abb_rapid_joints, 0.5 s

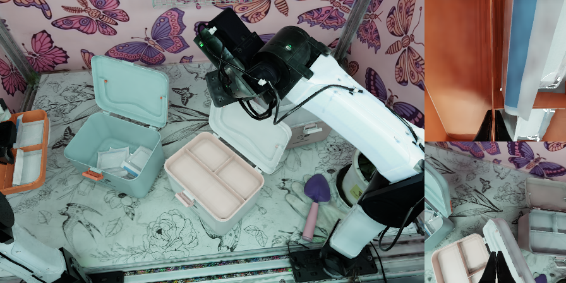R joints 47 94 111 -73 25 23, 312 -72 328, 66 10 -74, 25 -96 10, 0. L joints 25 95 94 -90 -1 17, 260 429 196, -1 0 -100, 14 -99 0, 2. Camera -128 5 782, 55 -6 -83, -10 -99 0
T_ROB_R: MoveAbsJ [47.0,93.8,111.3,-72.6,25.5,23.1], vmax, fine, tool0;
T_ROB_R: g_MoveTo 0.0;
T_ROB_L: MoveAbsJ [25.1,95.1,94.4,-89.7,-1.0,16.8], vmax, fine, tool0;
T_ROB_L: g_MoveTo 2.3;

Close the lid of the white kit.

T_ROB_R: MoveAbsJ [36.5,84.2,97.8,-65.1,26.7,28.9], vmax, fine, tool0;
T_ROB_L: g_MoveTo 0.0;
